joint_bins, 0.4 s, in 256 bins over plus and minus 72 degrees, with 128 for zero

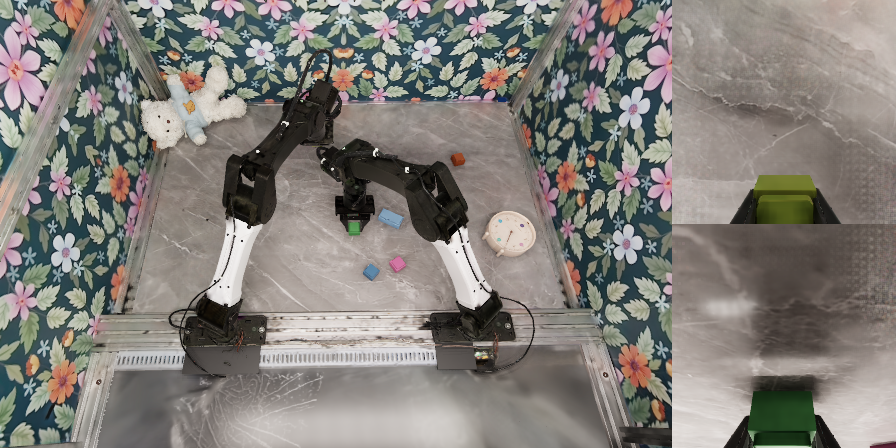R joints 42 133 107 -78 -10 40, 273 -22 23, -29 -1 -96, 1 -100 1, 33. L joints -25 141 131 -54 -11 -23, 537 81 82, 46 -1 -89, 0 -100 0, 31. Camera -197 32 959, 46 0 -89, -2 -100 0

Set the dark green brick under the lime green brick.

128 126 140 113 128 128 165 128 128 128 128 128 128 0
